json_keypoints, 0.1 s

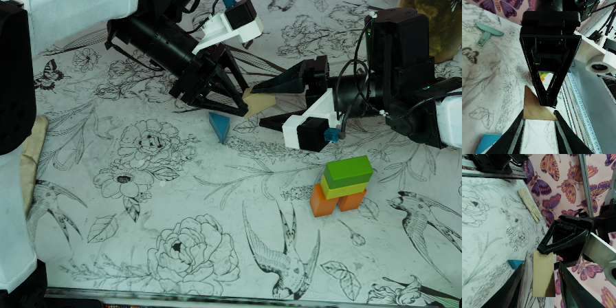R 267 -12 177, 5 96 -28, 47 23 85, 50. L 278 21 173, -35 -81 -47, -89 14 44, 42. Camera -133 16 689, 53 3 -85, 5 -100 0
{"right": {"points": [261.4, -126.7, 211.5, 250.8, -19.9, 147.4, 283.7, -3.8, 207.2]}, "left": {"points": [319.9, 118.2, 228.9, 250.2, 25.2, 185.9, 305.0, 16.9, 159.1]}}

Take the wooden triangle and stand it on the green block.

{"right": {"points": [266.6, -117.7, 209.5, 259.9, -10.9, 145.0, 292.3, 4.5, 204.6]}, "left": {"points": [319.7, 118.2, 228.8, 255.4, 24.3, 183.4, 299.3, 17.6, 161.9]}}
